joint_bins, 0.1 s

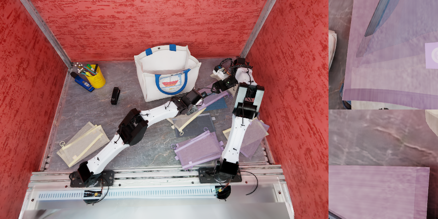R joints -16 139 112 -53 -24 -43, 504 -382 25, 26 33 -91, 51 -84 -15, 92. L joints -56 153 130 -29 -16 14, 403 -204 20, 56 -32 -77, -79 -51 -36, 2. Camera -115 -40 934, 47 -1 -88, -3 -100 -1

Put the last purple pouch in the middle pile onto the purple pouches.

128 129 127 129 128 128 248 128 128 128 128 128 128 4
